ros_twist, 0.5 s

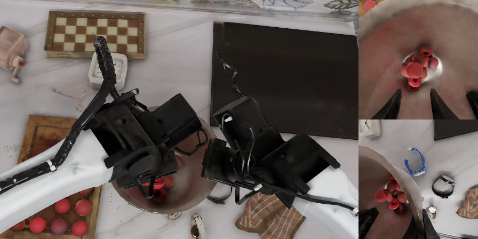R 232 -138 160, 30 26 -92, -18 -93 -32, 8. L 230 -21 161, 19 -14 -97, 26 -95 19, 46. Camera -4 -7 863, 42 -9 -90, -4 -100 8

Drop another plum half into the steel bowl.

right_twist: {linear: {x: 0.000, y: 0.000, z: 0.000}, angular: {x: 0.00, y: 0.00, z: 0.00}}
right_gripper: {position: 0.000}
left_twist: {linear: {x: 0.150, y: 0.140, z: 0.077}, angular: {x: 0.09, y: 0.19, z: 0.04}}
left_gripper: {position: 0.048}
